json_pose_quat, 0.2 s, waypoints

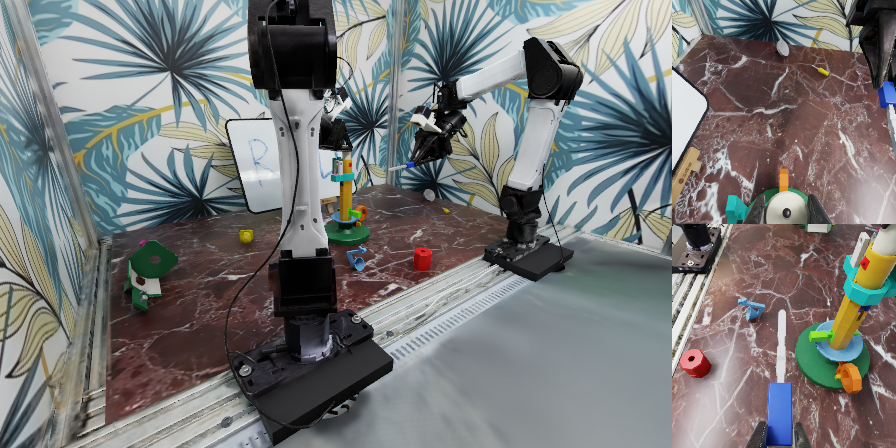R 246 -176 212, -1 84 -54, 100 2 2, 13. L 337 -9 253, 16 -87 -47, -98 -19 2, 22. Camera -301 462 349, 77 -53 -36, -57 -82 0
{"right": {"position": [0.246, -0.176, 0.212], "rotation": [0.335, -0.610, -0.632, -0.340], "gripper": 0.013}, "left": {"position": [0.337, -0.009, 0.253], "rotation": [0.336, 0.663, -0.541, 0.393], "gripper": 0.022}}

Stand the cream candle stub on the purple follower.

{"right": {"position": [0.261, -0.186, 0.211], "rotation": [0.363, -0.580, -0.649, -0.332], "gripper": 0.000}, "left": {"gripper": 0.000}}
